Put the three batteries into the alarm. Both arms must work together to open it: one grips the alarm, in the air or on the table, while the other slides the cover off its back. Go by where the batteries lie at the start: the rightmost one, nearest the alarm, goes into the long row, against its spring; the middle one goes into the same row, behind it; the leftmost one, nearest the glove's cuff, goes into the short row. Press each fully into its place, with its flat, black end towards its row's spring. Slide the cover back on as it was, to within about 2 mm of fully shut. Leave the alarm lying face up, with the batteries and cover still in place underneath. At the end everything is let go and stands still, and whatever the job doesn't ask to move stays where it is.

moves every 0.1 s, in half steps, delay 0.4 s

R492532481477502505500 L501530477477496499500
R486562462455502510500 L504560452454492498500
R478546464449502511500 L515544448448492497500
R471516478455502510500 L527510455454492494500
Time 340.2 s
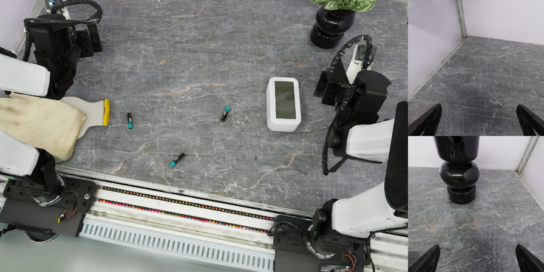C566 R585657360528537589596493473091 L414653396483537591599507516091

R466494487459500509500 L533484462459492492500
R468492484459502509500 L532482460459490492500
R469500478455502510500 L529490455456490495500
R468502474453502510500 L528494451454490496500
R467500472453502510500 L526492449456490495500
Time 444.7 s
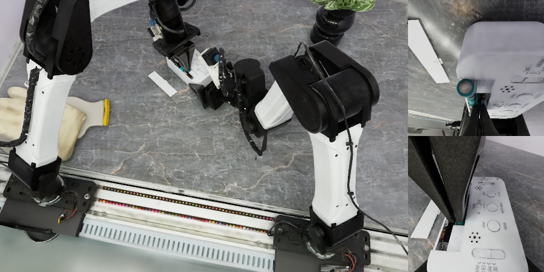C566 R495674371434537566571500571075 L487666372523594473576500565000

R503512495 L504504499
R503512495 L504504499
R503512495 L504504499
R503512495 L504480499507500494500
R503512495 L502454502512500489500
R503512495 L500430502515500484500
R503512495 L501406504519500482500
R503512495 L501408504517500482500
R503512493 L507414505515498482500
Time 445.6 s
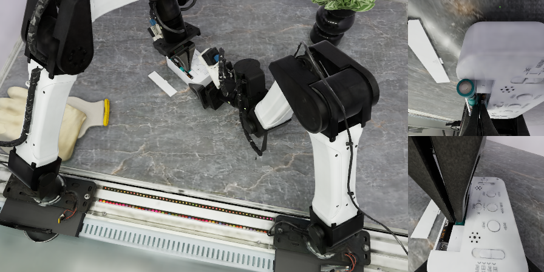C566 R495674371434537566571500571075 L487666372522594473576501565000

R503512493 L508428500511500485500
R503512495 L508442498507500486500
R503512495 L507444496507500486500
R503512495 L509444496507500486500
R503512495 L494450510516498501500
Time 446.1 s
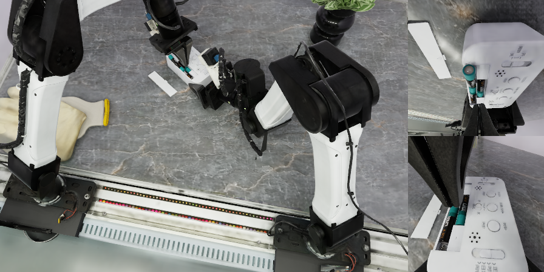C566 R495674371434537566571500571075 L486661372525594479576495565000

R503512493 L481462525526494515500
R503512495 L471478529530494526500
R503512495 L468490530534492534500
R503512495 L469488529536492535500
R503512493 L471482529539494537500
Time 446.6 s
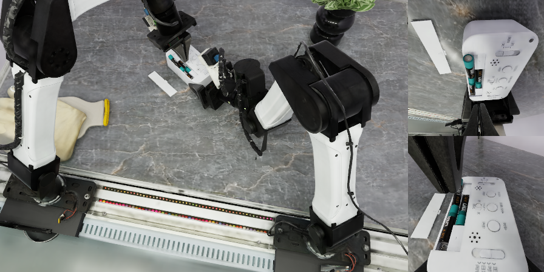C566 R495674371434537566571500571075 L486657373526595483575491565000

R503512495 L472482531541494536500
R503512495 L468484533541492538500
R503512495 L469486529538492535500
R503512495 L473488524536494533500
R503512495 L479490517528496527500
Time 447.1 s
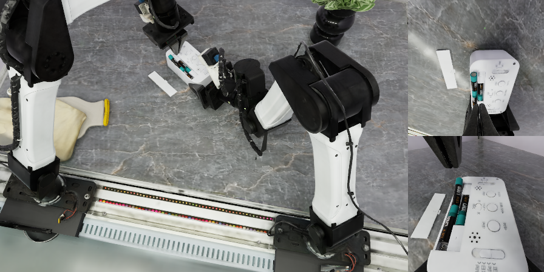C566 R495674371434537566571500571075 L480656378507600502576493565000

R503512495 L488488513523496520500
R503512495 L494488510517496513500
R503512495 L495490507512498508500
R503512495 L497500505508498507500
R503512495 L499508504503498505500
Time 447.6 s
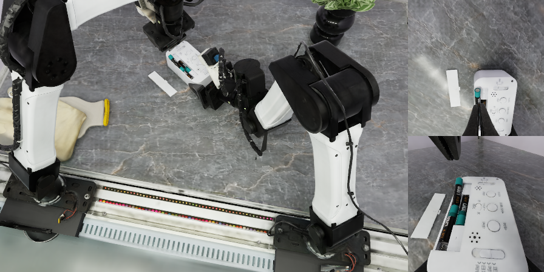C566 R495674371434537566571500571075 L476656381489598518576497565000

R503512495 L498514502501498506500
R503512493 L500514502
R503512495 L500520500499498506500
R503512495 L500526500499498506500
R503512495 L500532500498500509500
